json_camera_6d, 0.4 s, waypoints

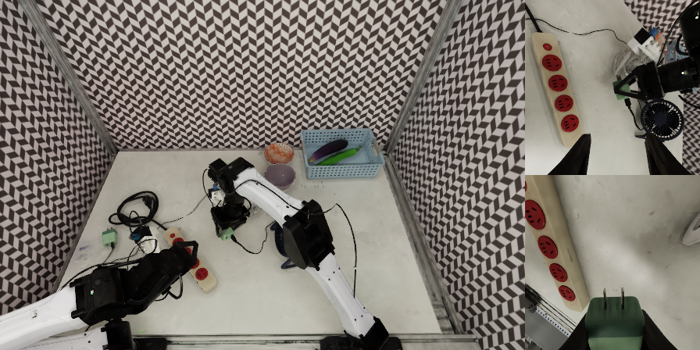R -114 172 880, -27 78 57, 78 -17 61, 40. L -192 195 720, 24 -19 95, 72 -62 -31, 52. Camera 875, -1 -64 -77
{"right": {"position": [-0.114, 0.172, 0.880], "rotation": [-0.572, -0.602, 0.558, 0.776, -0.175, 0.607], "gripper": 0.040}, "left": {"position": [-0.192, 0.195, 0.720], "rotation": [-0.650, -0.760, 0.013, 0.721, -0.622, -0.305], "gripper": 0.052}}

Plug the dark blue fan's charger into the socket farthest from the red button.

{"right": {"position": [-0.139, 0.167, 0.843], "rotation": [-0.292, -0.629, 0.721, 0.836, 0.199, 0.512], "gripper": 0.000}, "left": {"position": [-0.196, 0.195, 0.721], "rotation": [-0.652, -0.758, 0.000, 0.725, -0.624, -0.292], "gripper": 0.052}}
